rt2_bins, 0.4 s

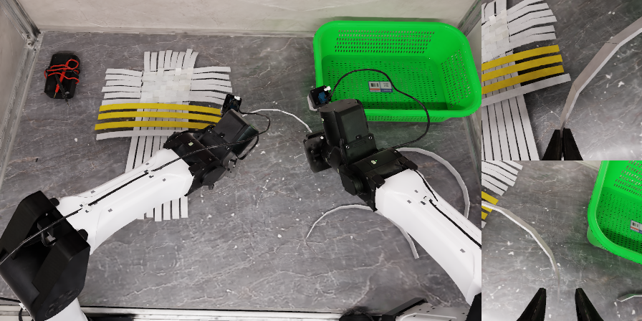R 371 -173 140, 65 9 -75, 29 -95 14, 27. L 366 41 103, 57 -1 -82, -27 -95 -17, 1. Camera 4 -2 859, 40 -1 -92, 0 -100 1

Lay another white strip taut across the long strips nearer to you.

0 128 128 128 128 128 128 175 128 128 127 128 128 127 255
